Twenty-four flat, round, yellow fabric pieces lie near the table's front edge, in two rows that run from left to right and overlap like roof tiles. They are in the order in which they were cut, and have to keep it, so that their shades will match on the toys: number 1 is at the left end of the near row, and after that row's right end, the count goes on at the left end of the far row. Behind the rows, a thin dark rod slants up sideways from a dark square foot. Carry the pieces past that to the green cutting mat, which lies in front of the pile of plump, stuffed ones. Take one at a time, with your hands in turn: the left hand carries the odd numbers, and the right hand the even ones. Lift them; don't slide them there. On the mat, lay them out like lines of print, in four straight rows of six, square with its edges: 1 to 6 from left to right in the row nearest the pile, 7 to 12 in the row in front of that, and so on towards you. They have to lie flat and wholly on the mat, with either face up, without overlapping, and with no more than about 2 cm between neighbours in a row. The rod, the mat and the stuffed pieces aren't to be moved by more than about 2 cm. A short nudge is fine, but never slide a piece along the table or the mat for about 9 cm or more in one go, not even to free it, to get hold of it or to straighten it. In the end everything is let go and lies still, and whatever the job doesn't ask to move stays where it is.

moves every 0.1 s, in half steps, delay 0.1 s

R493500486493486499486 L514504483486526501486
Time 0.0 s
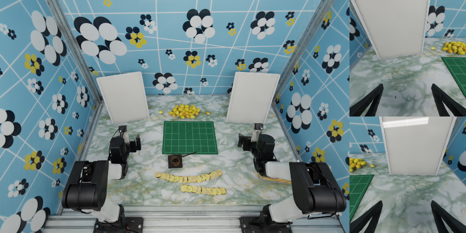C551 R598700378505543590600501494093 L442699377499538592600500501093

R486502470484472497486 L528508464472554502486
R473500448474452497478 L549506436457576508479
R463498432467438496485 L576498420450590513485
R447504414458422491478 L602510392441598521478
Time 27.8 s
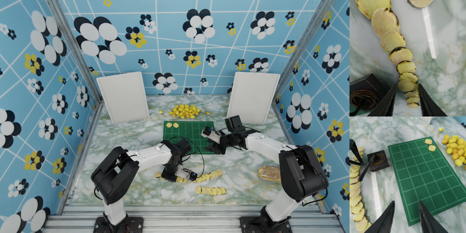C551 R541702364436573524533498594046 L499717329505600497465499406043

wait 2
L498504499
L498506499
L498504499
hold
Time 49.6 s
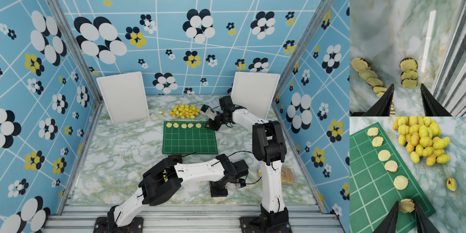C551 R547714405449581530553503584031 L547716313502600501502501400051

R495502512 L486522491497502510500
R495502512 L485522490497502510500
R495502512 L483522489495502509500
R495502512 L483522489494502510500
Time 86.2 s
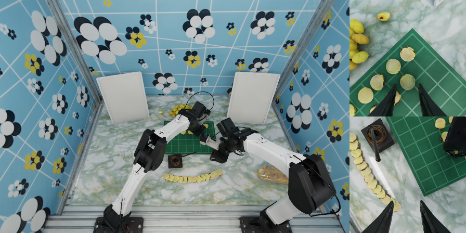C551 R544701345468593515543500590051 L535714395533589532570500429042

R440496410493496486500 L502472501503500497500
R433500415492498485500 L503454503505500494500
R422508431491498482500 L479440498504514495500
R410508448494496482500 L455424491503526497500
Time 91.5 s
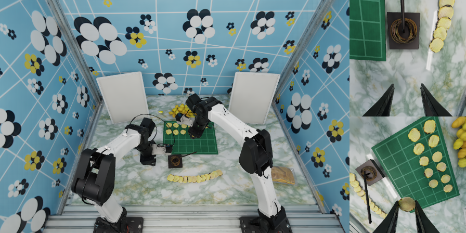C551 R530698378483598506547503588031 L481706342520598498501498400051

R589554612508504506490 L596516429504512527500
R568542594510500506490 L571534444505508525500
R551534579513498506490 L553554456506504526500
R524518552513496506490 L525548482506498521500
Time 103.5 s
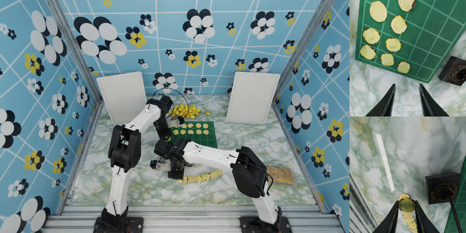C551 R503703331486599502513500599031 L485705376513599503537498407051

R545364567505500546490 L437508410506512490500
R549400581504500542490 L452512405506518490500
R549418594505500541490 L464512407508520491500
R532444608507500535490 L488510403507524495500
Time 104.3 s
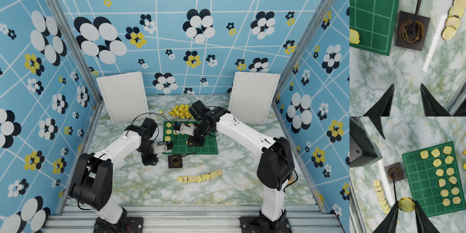C551 R517690364462592508526503596031 L480703341519598503518500402051

R432550608509508518490 L605518413495520512500
R426550600511510517490 L611534437495512519500
R422546596511512517490 L613548459496506523500
R427536580511508515490 L594564491498502527500
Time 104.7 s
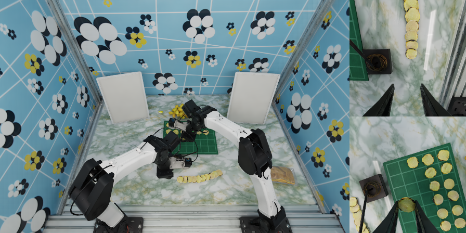C551 R509706377461592509531504595031 L500704327515599498501498400051

R433530567511506512490 L574572505501500527500
R454520539509502508490 L531570510502498525500
R472512524509500505490 L502566510503496524500
R486502517509500505490 L485554506504496519500
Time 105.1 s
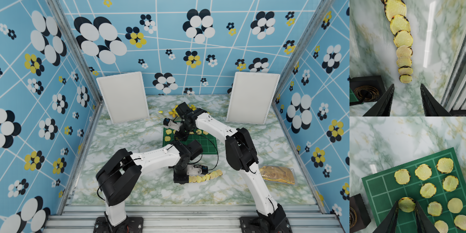C551 R503715382461591510532504595031 L510713326506600497499497400051

R490498518509500505490 L482548506503496518500
R491498514507500504490 L483542501503498515500
R491492514506500502490 L483540499500498516500
R491490514507500504490 L481536497498500514500
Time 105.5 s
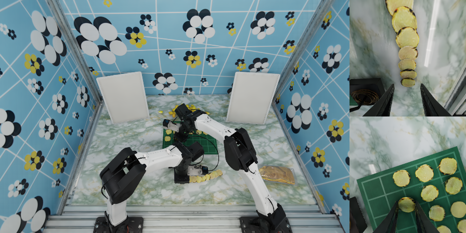C551 R503716383461591511533503594031 L510715327503600500501500400051

R490490512505500504490 L483534496497500513500
R490488512506500505490 L483532496497500513500
R491488511505500504490 L483532496497500513500
R491488511505500504490 L484528497498500512500
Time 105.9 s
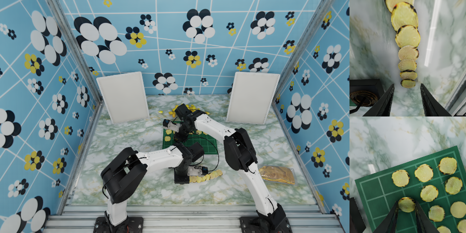C551 R503717384461591512533502594031 L509717326501600499501499400051

R492488509 L488516498499500507500
R492488509 L496504499
R495490506 L497502500
R497496503
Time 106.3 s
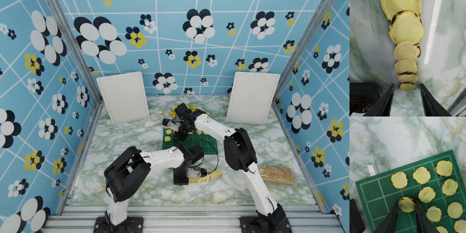C551 R502715385460591513533501594031 L508719326498600499501499400051

hold
hold
R498500499500500500514 L500500500500500500473
R498500499500500500511 L502498501498500499473
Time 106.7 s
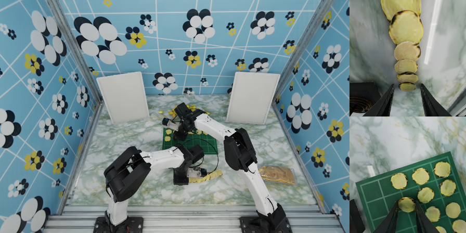C551 R502715385460591513533501594038 L508719326498600500501500400035

R500494500500500503507 L503496500498500499486
R499488502 L503494500498500499493
R497472503500500506500 L507480504500500494493
R496456505502500507500 L512464508499500489493
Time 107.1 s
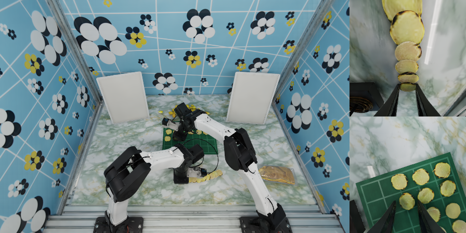C551 R501715385459590514533501594041 L508719326498600500501500400031

R515428494502496507500 L495436512500494482490
R537406481500494506500 L481410513499490476490
R574374453499490502510 L451394524502484470490
R601338433499486502510 L424398525502480470490
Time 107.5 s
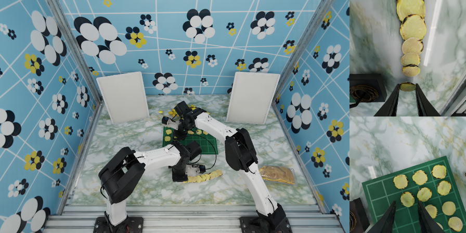C551 R505706382458590512531501595048 L503709330508600502510501400031

R619330409500484500506 L411426535499480473490
R623342392500484500500 L412446546499480476490
R605386361497484497500 L436464566500480482490
R586418345494484498500 L457474582500482484490
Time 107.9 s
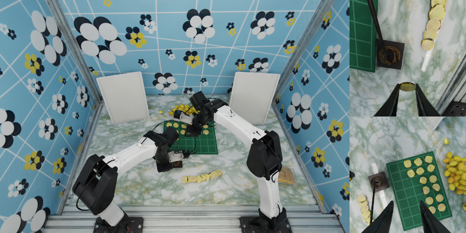C551 R522682369457589513527499596051 L487702339515599504528499404031

R556458335494482492500 L496478601502486488490
R530480331493480489500 L522484620503486490490
R504516341493478481500 L551488629504488493490
R496546356494480474500 L566488626502488494490
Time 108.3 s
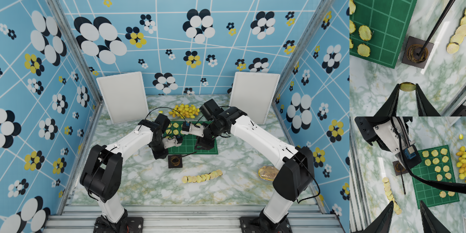C551 R524680343461592505514501599051 L490703358517598506536499407031

R486586386496482465500 L580490622501488496490
R481610408497482461500 L585494611498486499490
R470624446502480460500 L584504589497486497490
R462640473504478459500 L583514572497486497490
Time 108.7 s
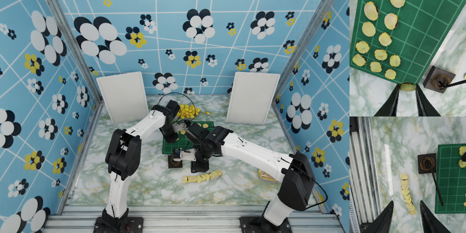C551 R518694328477597498501503600051 L502705377518598508541500409031

R467632496505480463500 L569524548497488497490
R468608507509480468500 L561530539498490499490
R476550516511486483500 L535530517496494502490
R486510517510492495500 L516528506497496503490
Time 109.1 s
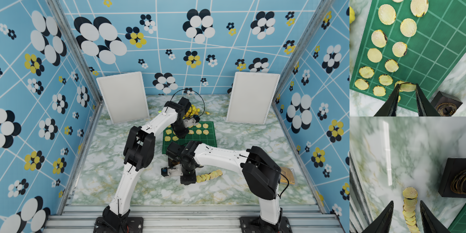C551 R511716326495600497492502600051 L513713384517598507545499411031

R504488511507496498500 L501518498499498504490
R510488506 L496512502499498504490
R516504500502496494500 L500508503
R520518498502496488500 L502506504
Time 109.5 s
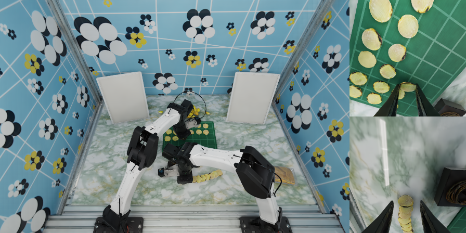C551 R511716327496600500491500600051 L512715383515599506546498411031

R519526496502498488500 L503500503
R522532492500498487500 L505496504
R519528490499498489500 L505494504
R519520490498498490500 L505494504
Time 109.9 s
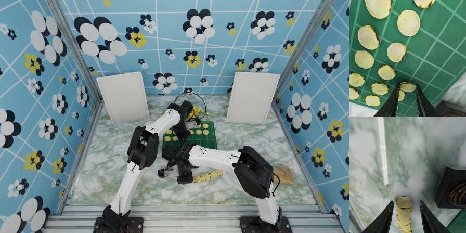C551 R511718328498600501490499600051 L512716383514599505546498411031

R519514490498500493500 L505494504
R519512490498500493500 L505494504
R519512490498500493500 L503496503
R519510490498500493500
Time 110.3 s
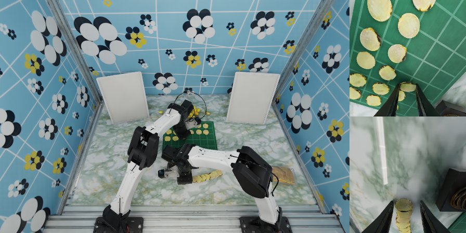C551 R512719328499600501490499600051 L513715384515599506546499411031

R515508492497500495500
R512504492
R512504492
R511502493498500496472 L500500500500500500514
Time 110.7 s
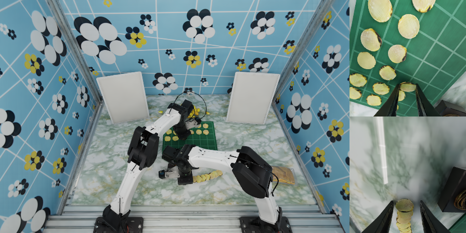C551 R512719327499600501490499599044 L513715384515599506546499411032

R509500492498500496472 L500500500500500500511
R507496495498500499485 L500494503501500498508
R505492497497500500492 L500488503
R501470498496500505492 L503470505502500494500
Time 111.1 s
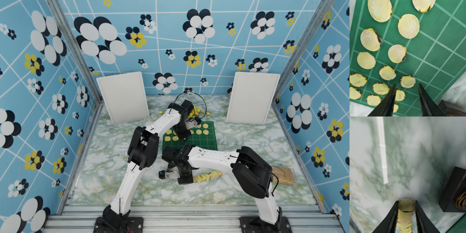C551 R512719327500600501490499599032 L513715384515599506546499411042

R496450502497500510492 L505456507505500491500
R513420500496506517490 L488444490504498493500
R526392501496512523490 L472432468501494496500
R567376504498522530490 L449418439498492499509
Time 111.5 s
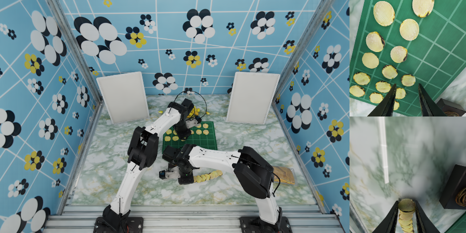C551 R513714327496600500491500600032 L512713382514599505546498411042

R607386504498528530490 L435402425503490500509
R638412517497532529490 L423406409503488500505
R641428535498532530490 L416418401503488503500
R622448566498530530490 L422438395505492504500
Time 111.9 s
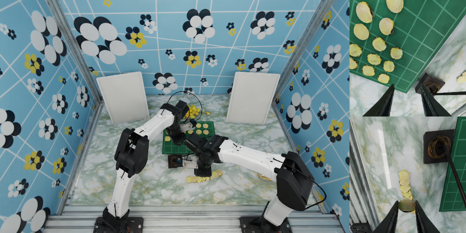C551 R534698331482598503511499599032 L501702367512599503549496413050

R605462586501526530490 L433452391506496502500
R565478602502522523490 L462464384506508502500
R536488612503520518490 L490472382507518501500
R487496630502512513490 L537486379506532500500
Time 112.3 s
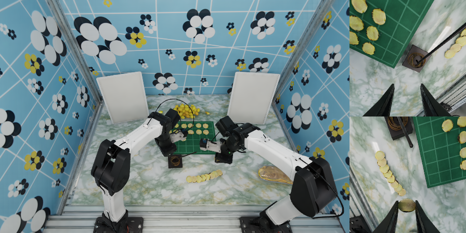C551 R552696347476597507531501595032 L493697347508600501548497412050

R455502643505508510490 L563502378504542501500
R420512644505504507490 L585526402504544501500
R401522636505502504490 L594546422504544501500
R384532616502500501490 L593564461506540500500
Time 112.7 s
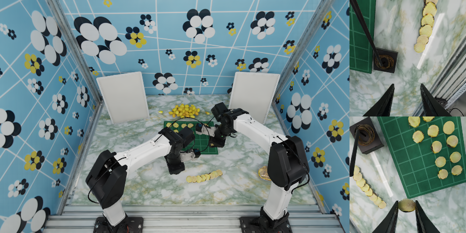C551 R539701373474596509533500594032 L508700327506600499520497402050

R380542595498500499490 L591586485503536503500
R403544565497500495490 L573576509503530503500
R427544543495502493490 L560552525506528500500
R469538515493504489490 L535532524508520499500
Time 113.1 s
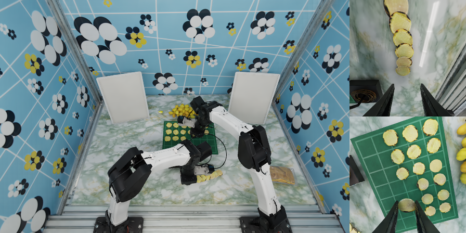C551 R523709385475596509530499595032 L518714325501600496508496400050

R494534500495504490490 L512528513509514502500
R510526495494504492490 L500526503506510505500
R510522498497504495490 L493526499503508505500
R507516498 L491520498502506504500
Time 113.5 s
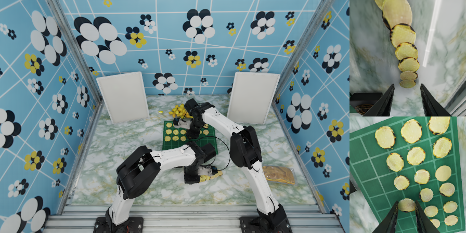C551 R522714384479598507531500595032 L520717327499600498504498400050

R507514498 L491514498500506503500
R503510500 L491508498
R502508501 L491508498
R502508501 L491506498
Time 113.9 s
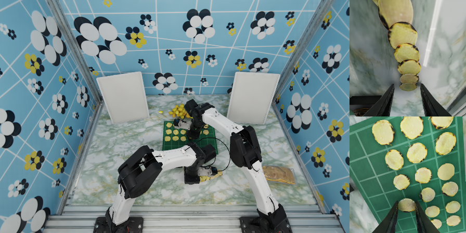C551 R522715384481598506531500595032 L520718327498600499503499400050

R502506501 L491506498
R502506501 L491506498
R502506501 L494504498
R502506501 L496502499
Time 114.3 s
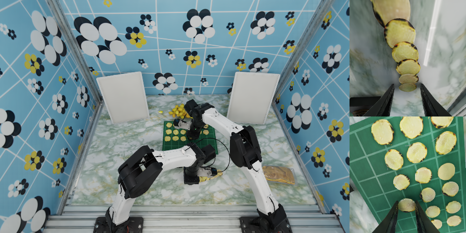C551 R522715384481598506532501595032 L519719327498600498501499400050

L496502499
L496502499
L496502499
L496502499
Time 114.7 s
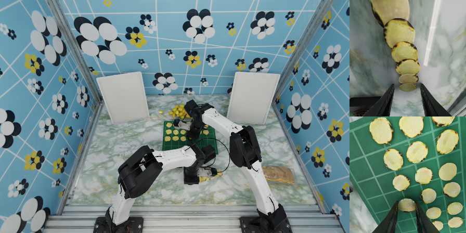C551 R522716384481598506532501595032 L519719327498600498501499400050

R500500500500500500514 L498500499501500498473
R498498499500500500510 L500498500501498498473
R499492502500500500507 L503494497500498497485
R499486502500500503500 L501490496498498499492
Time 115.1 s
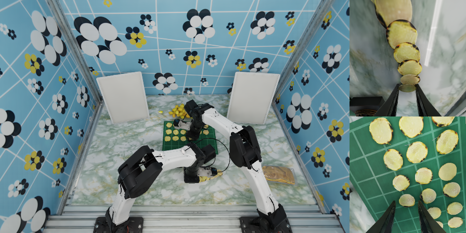C551 R522716384481598506532501595042 L519719327498600500501500400032

R496470505502500504500 L506470500498498493492
R495452506504500508500 L512448505499498486492
R511440493504500511500 L498420499499498476490
R531434479505500512500 L485390490500496466490
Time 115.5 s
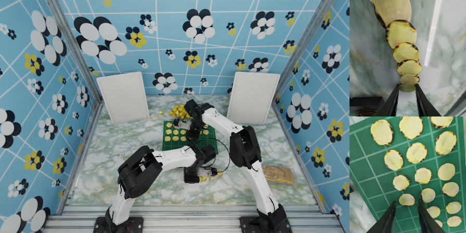C551 R522715384480598505532501595042 L520717327500600499500499400032

R561428455507500514509 L452368504501492459490
R575414448511500517509 L429368516501488456490
R578412438518498523506 L421390541499484455490
R576422431520496522500 L424410553498484456490
